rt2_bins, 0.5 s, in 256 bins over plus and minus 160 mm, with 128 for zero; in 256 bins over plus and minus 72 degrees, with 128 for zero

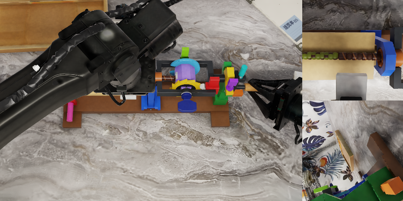R 325 -240 81, 60 71 -35, -50 -1 -87, 16. L 292 23 175, 28 -4 -96, 0 -100 4, 21. Camera -4 -6 834, 36 -2 -93, 1 -100 3

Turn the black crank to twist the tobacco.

0 128 128 127 128 128 127 157 128 128 127 128 128 128 255
